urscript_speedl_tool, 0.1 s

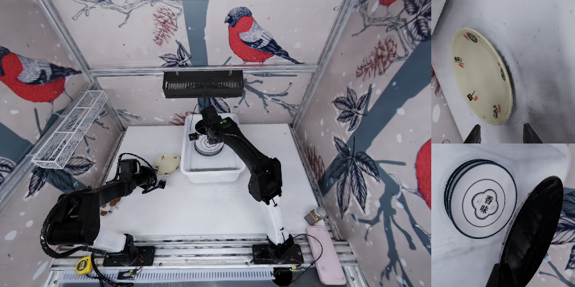R -26 663 609, -13 78 61, -19 -62 76, 4. L -329 819 476, 29 71 64, -29 70 -65, 37. Camera 877, -1 77 64, 100 2 0

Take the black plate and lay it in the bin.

speedl(in_tool([-0.001, -0.012, 0.057, 0.00, 0.00, 0.00]), a=5) # right
rq_move(255) # right
speedl(in_tool([0.000, 0.000, 0.000, 0.00, 0.00, 0.00]), a=5) # left
rq_move(172) # left
